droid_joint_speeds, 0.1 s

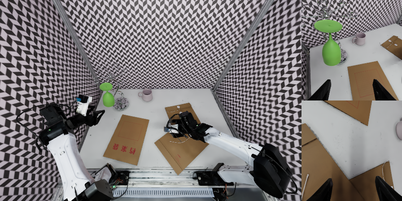R joints 36 80 46 -16 -10 -61, 278 -68 97, 40 51 -77, 88 3 48, 68. L joints 39 63 72 -56 54 41, 281 359 317, 82 -38 -44, -42 -91 1, 68. Camera -42 66 798, 63 1 -78, 0 -100 -1

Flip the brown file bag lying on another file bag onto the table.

[-0.47, 0.29, 0.43, -0.79, 0.12, 0.47, 0.27, 0.00, 0.00, 0.00, 0.00, 0.00, 0.00, 0.27]
